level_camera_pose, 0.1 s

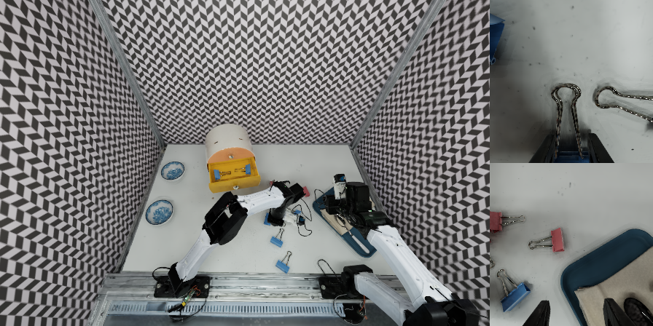R 343 728 396, -7 71 70, 100 0 10, 46. L 127 862 356, -1 100 0, -30 0 -95, 27. Camera 880, -1 78 63, 100 1 0
R586682349493571570600500510046 L532716339499600500470500405027

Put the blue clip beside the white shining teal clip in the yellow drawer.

R586682349493571570600500509046 L532716340499600500471500404005
